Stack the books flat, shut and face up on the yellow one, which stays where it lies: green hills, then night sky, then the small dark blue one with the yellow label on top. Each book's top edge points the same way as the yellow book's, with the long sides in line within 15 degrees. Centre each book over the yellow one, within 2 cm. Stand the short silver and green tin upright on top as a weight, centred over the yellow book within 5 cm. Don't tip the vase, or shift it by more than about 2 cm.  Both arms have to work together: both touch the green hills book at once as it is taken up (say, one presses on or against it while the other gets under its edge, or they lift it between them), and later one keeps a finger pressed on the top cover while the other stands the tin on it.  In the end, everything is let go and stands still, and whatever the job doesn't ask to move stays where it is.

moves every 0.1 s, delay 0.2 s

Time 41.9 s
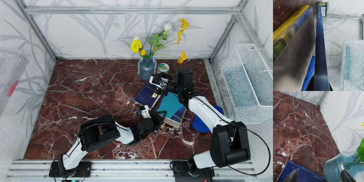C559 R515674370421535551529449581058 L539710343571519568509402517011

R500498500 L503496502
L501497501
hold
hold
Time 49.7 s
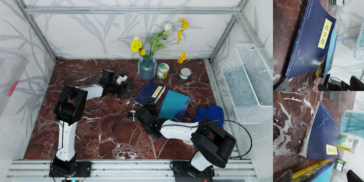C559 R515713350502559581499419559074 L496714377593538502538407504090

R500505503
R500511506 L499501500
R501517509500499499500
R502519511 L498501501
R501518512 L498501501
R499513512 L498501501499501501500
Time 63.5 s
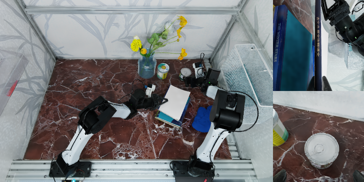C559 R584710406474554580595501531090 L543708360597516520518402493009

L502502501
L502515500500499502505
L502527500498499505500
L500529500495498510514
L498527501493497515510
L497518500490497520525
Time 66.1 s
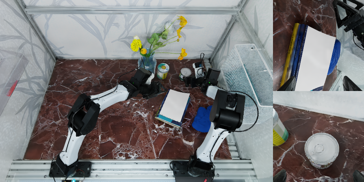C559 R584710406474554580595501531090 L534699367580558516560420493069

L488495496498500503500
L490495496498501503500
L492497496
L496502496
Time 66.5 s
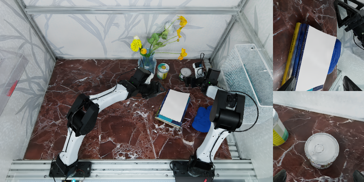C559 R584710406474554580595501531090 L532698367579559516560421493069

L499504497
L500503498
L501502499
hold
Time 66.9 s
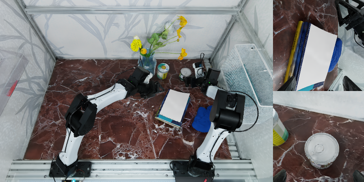C559 R584710406474554580595501531090 L531697366578561514562422494069

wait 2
R499503505502500500500 L502502499
R498506508503500500500 L502504496
R496514518506501502500 L503507492499499499489
R495521525508502503500 L504511488498499499489
R492524532511502504500 L504511484497498499479
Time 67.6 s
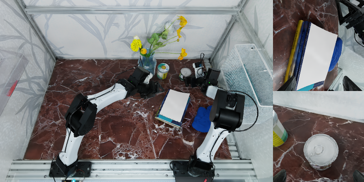C559 R584710407474553581595500531090 L531698366578561514562422494067

R488520535513502504500 L507508482497498498485
R490511534514502503500 L508505481497498497476
R493504531514503503500 L508505482497497496483
R496496522511502502483 L507506483497496497476
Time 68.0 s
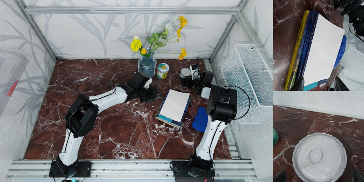C559 R582721415473547584596502530090 L531704361578562511563422497040

R498493514508502501483 L506507484497496497485
R499492508506501500472 L507506485497496497485
R498494505504501500481 L506506486497496497493
R500490500503501500464 L507507484497496496492
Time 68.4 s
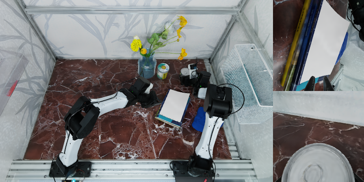C559 R582723420474540588596501528072 L532707355578562509562421502011

R501484495503501500464 L507508482497496496500
R503475487503501500460 L506507484497496497500
R505466480503500500460 L506504488498496497500
R506462482503500500460 L505499495499496497500
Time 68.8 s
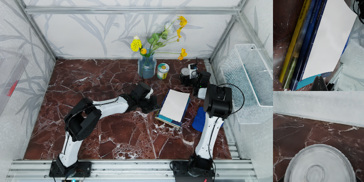C559 R582722419474540588596501528070 L533712349579561507561421506000

R506461488504500500490 L503497499500496497500
R504470493504499500490 L502496501501497498500
R500482494 L502497500
R498489495 L501498500
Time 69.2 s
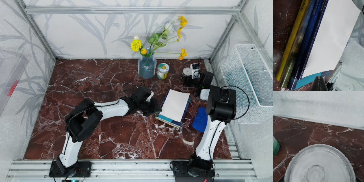C559 R583715415475539589596500527070 L534713346580559507559420509000

R498490495 L501498499
R498488496 L501498499
R499488497
R500488499
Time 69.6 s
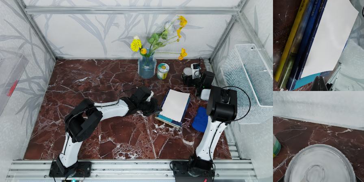C559 R583715414475539588596501527070 L534712347580559508558419509000

R500492500
R500498500
hold
hold
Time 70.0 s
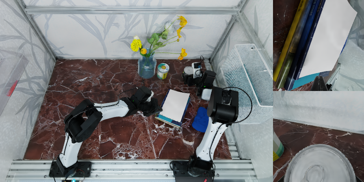C559 R582711414473537589596501528070 L534712347580559509558419509000

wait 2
R504496497501504500490 L501504500
R509492493502507500490 L502506500
R510485474500510501490 L505513500
R512476460499513501490 L507520501
R502464446500511501490 L507525500
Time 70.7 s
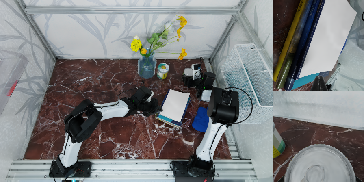C559 R582713410475539588596502527070 L535711347581558509558419509000

R492458441500509500490 L506532501
R473462439500501499490 L503534500497500503500
R460469440500495499490 L502532501497500503500
R449482447502489499490 L501527500498500502500
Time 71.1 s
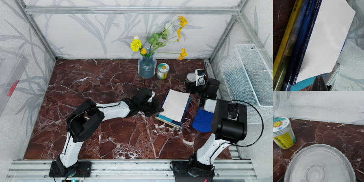C559 R581701391482539590598502519070 L537713347582557510556418507000

R446492451504486498490 L501525500
R454509458502487499490 L500523500
R460518463502488499490 L499524499498500503500
R470521471501491500490 L499524499497500503500
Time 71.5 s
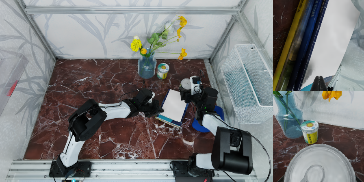C559 R565692373472534590595499530070 L537715347582556510556417507000

R477521476500493500490 L498524498497500504500
R485518485500496500490 L498524498497500504500
R490516491500498500490 L498524498497500504500
R494515497 L499521498497500503500
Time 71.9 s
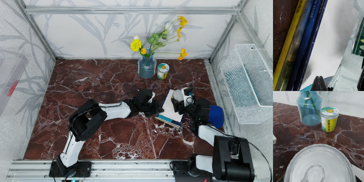C559 R556702362464538585592501539070 L537716347582556510556417507000

R497517501 L499512499
R499517503 L498512498498500503500
R499514504 L497512498498500503500
R499507505503500500490 L496512497497500504500
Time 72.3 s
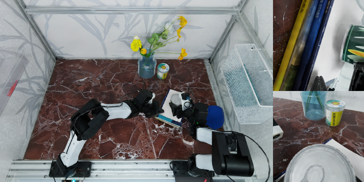C559 R554708359462539584591501541070 L538718347583556510555417507000

R499502505503500500490 L496512497497499504500
R499500504503500500508 L496512497497499504500
R499501502 L495512497497499504500
R499503501 L496511497498499504500
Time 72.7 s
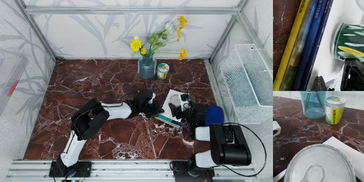C559 R554710360462538585591501541070 L538718347583555510555417507000

R499504501 L496510498498499503500
R499504501 L496510498498499503500
R499502500499500500516 L496510498498500503500
R499501500500500500516 L496510498498500503500
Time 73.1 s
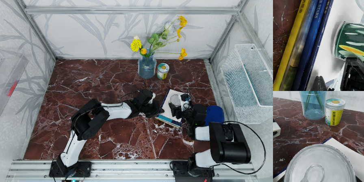C559 R554710360462536585591500541070 L538718347583555510555417507000

R499502500499500500510 L496510498498500503500
R500503499 L496510497498499503500
R500505498 L496510497498499503500
R500505498 L495510498498499503500
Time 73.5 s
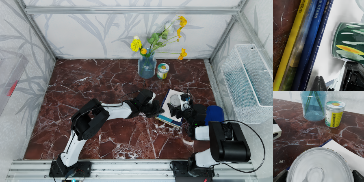C559 R554709360462535586591499541086 L538718347583555509555417507000

R502501495497501500506 L495510498498500503500
R504498491497501500506 L496510497498500503500
R508489483 L495508497498500503514
R512483476 L495507497498500503505
R514483470 L492498497498499503505
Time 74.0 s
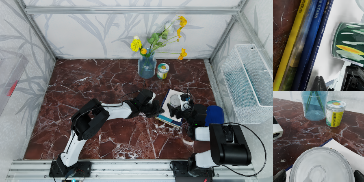C559 R554708359462535585591499541091 L538718347583555509555417507001

R513486467495499500500 L488490496498499504500
R510495467492498501500 L484475496499499503516
R507502467490497501500 L479463495498499503514
R502509475489497502500 L474453495499500502530
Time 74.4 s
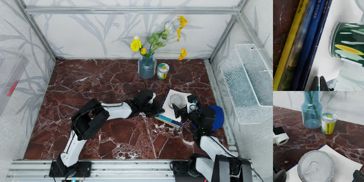C559 R559696353464529589592495538091 L538717347582556509555417507007

R499511483490497502500 L474444496501501500523
R498510490492497501500 L478443501503501497522
R499506495495498501500 L485442504505501493510
R500501498 L496443507508501490505
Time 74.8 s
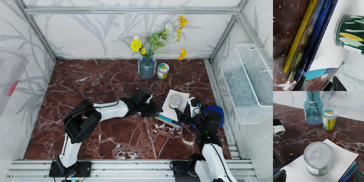C559 R560696346463534587592498540091 L530714344576565505564424514042

R500497500 L503444508510502487500
R501496500 L507445509511502486500
R501496501 L509445510511502486500
R501496501 L509444511511502485500
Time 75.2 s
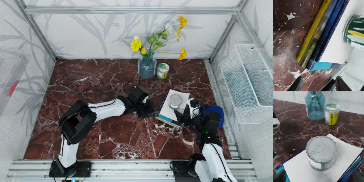C559 R560698345462537585591501541091 L526714342572569504568428517049

R500498500 L510442512512502485500
L511445511512502485500
L510454509510502487500
L509469506507502491500
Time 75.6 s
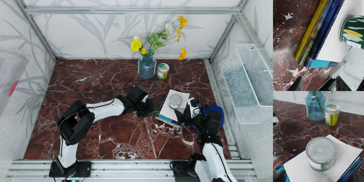C559 R560697345461537585591501541091 L526710343574567505566426516049

L506484504504501495500
L504494503502500498500
L502496503
L502497502
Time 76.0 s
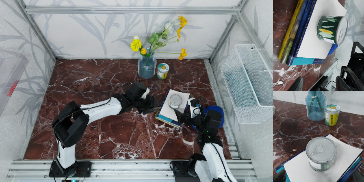C559 R560697345461537585591501541091 L528701345580560508559420510049

L501498502
L501498502
hold
hold
